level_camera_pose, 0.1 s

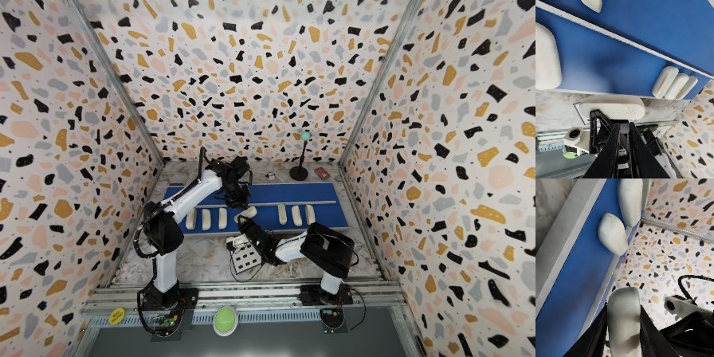R -91 761 415, -53 28 80, -38 -92 6, 35. L -77 692 443, 32 95 -2, 88 -30 36, 11. Camera 873, 2 75 66, 100 -3 0
R477690354447528580462408506035 L481673361532595498588470536011

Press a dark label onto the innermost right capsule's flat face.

R477688353445523580465406503019 L482670360535594498588468536006
